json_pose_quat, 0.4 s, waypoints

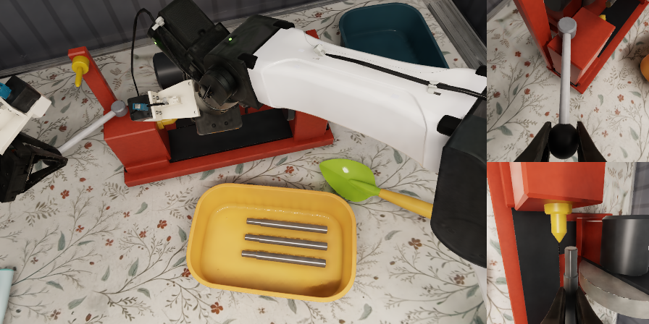R 450 3 127, 50 19 -84, 86 -4 51, 12. L 403 242 148, 37 -52 -77, -81 -59 1, 28. Camera 61 -12 625, 48 -4 -88, -22 -97 -8
{"right": {"position": [0.450, 0.003, 0.127], "rotation": [0.116, 0.675, 0.683, 0.256], "gripper": 0.012}, "left": {"position": [0.403, 0.242, 0.148], "rotation": [0.159, 0.839, -0.424, 0.302], "gripper": 0.028}}

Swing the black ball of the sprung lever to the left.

{"right": {"position": [0.448, 0.000, 0.114], "rotation": [0.111, 0.674, 0.689, 0.241], "gripper": 0.000}, "left": {"position": [0.403, 0.240, 0.146], "rotation": [0.159, 0.838, -0.428, 0.300], "gripper": 0.021}}
